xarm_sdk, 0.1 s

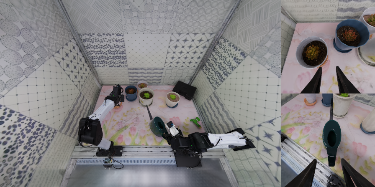R 93 -138 188, 57 38 -73, 55 -84 -1, 59. L 418 255 174, 65 6 -76, 3 -100 -5, 37. Camera -98 55 887, 62 0 -78, 0 -100 0
right.set_servo_cartesian([93.0, -138.5, 187.7, -178.8, -43.3, 32.3])
right.set_gripper_position(557)
left.set_servo_cartesian([418.4, 254.9, 174.0, -176.0, -40.3, -0.7])
left.set_gripper_position(349)

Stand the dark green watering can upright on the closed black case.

right.set_servo_cartesian([96.8, -147.0, 190.5, -180.2, -44.9, 30.0])
right.set_gripper_position(551)
left.set_servo_cartesian([418.4, 255.0, 174.0, -176.0, -40.3, -0.7])
left.set_gripper_position(339)
